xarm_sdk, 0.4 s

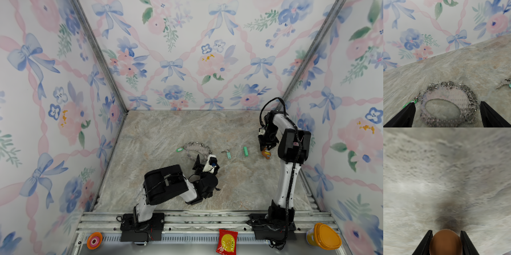R 392 -379 28, -26 -1 -97, 0 -100 1, 33. L 280 1 116, 100 -4 -9, -6 -96 -27, 78. Camera -123 75 886, 63 0 -78, 0 -100 0
right.set_servo_cartesian([392.2, -378.7, 28.0, 179.3, 15.0, -0.4])
right.set_gripper_position(308)
left.set_servo_cartesian([280.0, 1.2, 115.6, -107.7, -73.4, -75.4])
left.set_gripper_position(724)

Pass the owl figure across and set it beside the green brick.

right.set_servo_cartesian([393.7, -377.3, 27.3, 180.0, 14.4, -0.3])
right.set_gripper_position(557)
left.set_servo_cartesian([280.0, 1.3, 115.7, -107.7, -73.4, -75.4])
left.set_gripper_position(732)
